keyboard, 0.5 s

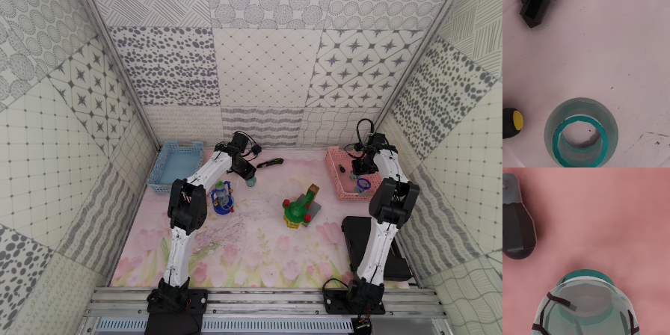R 525 807 636, 11 94 32, 99 -13 4, 34. L -7 771 602, 34 88 33, 70 0 -71, 53. Camera 886, 1 77 63, 100 -1 0

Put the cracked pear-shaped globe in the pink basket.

R> x5
